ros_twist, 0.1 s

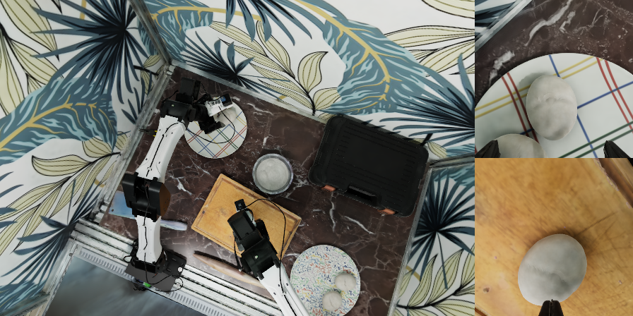R 240 56 80, 10 11 -99, 70 -71 -1, 0. L 564 324 74, 40 -40 -82, -71 -70 0, 82. Camera 331 141 909, 14 6 -99, 42 -91 0

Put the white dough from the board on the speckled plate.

right_twist: {linear: {x: 0.000, y: 0.000, z: 0.000}, angular: {x: 0.00, y: 0.00, z: 0.00}}
right_gripper: {position: 0.000}
left_twist: {linear: {x: 0.000, y: 0.000, z: 0.000}, angular: {x: 0.00, y: 0.00, z: 0.00}}
left_gripper: {position: 0.082}
